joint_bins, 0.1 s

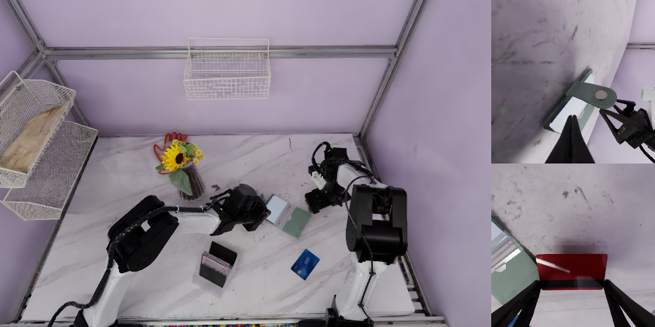R joints -6 110 75 -45 -3 -27, 382 -332 42, 16 4 -99, 35 -94 2, 84. L joints -48 130 80 9 7 -87, 364 -143 25, 40 -65 -64, 40 -51 76, 0. Camera -115 -65 882, 63 -1 -78, -2 -100 0

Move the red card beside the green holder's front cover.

133 125 123 130 127 122 209 128 128 128 128 128 128 1
